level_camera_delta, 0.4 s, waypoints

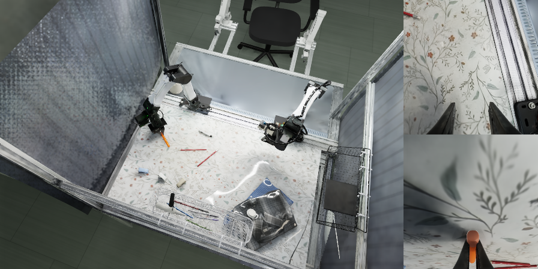R -245 1430 722, 19 95 -24, 86 -4 51, 9. L 362 1323 648, -50 82 27, 48 0 88, 38. Camera 1448, 0 89 45, 100 0 0

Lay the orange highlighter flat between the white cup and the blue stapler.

R492500495497498505519 L500500500500500500499
